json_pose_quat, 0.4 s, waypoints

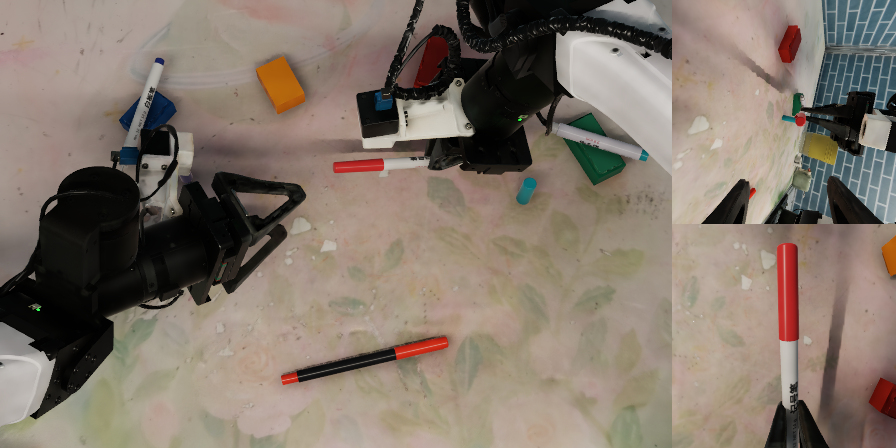R 339 -73 75, -8 40 -91, 99 16 -2, 9. L 273 69 102, 46 -79 -40, 23 -32 92, 55. Camera 4 -1 855, 33 3 -94, 0 -100 -3
{"right": {"position": [0.339, -0.073, 0.075], "rotation": [0.163, -0.634, -0.745, -0.127], "gripper": 0.009}, "left": {"position": [0.273, 0.069, 0.102], "rotation": [0.533, 0.802, 0.234, 0.133], "gripper": 0.055}}

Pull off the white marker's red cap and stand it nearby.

{"right": {"position": [0.331, -0.071, 0.091], "rotation": [0.243, -0.567, -0.777, -0.127], "gripper": 0.000}, "left": {"position": [0.302, 0.007, 0.110], "rotation": [0.549, 0.784, 0.236, 0.166], "gripper": 0.056}}
